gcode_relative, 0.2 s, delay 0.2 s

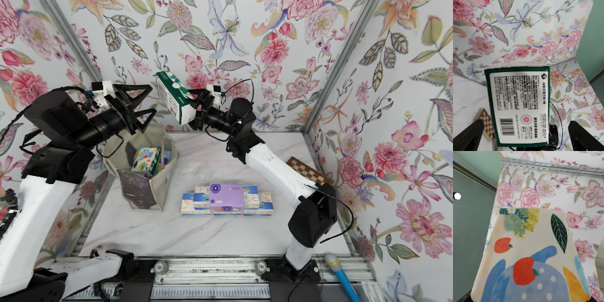R 375 72 497, 30 90 30, 23 24 -94, 77. L 343 150 522, 76 -65 3, -26 -25 93, 94. Camera -59 -61 793, 64 0 -77, 0 -100 0

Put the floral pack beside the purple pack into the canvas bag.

T1 G91 G1 X0.5 Y0.9 Z-1.0 A-0.4 B0.4 C0.1 S70.0
T2 G91 G1 X0.0 Y0.0 Z0.0 A0.0 B0.0 C0.0 S94.8
